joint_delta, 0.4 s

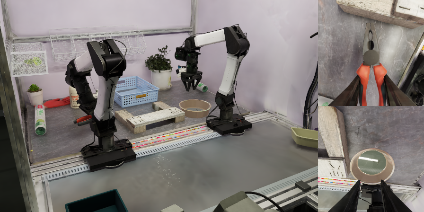R joints 19 80 64 -74 1 8, 215 -231 138, 0 0 -100, 17 -99 0, 44. L joints 15 70 44 -62 16 84, 189 303 89, 8 -26 -96, -94 -33 1, 50. Camera -931 530 587, 83 -41 -38, -44 -90 0

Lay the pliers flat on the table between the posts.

R500500500500500500501 L465510506509499491458
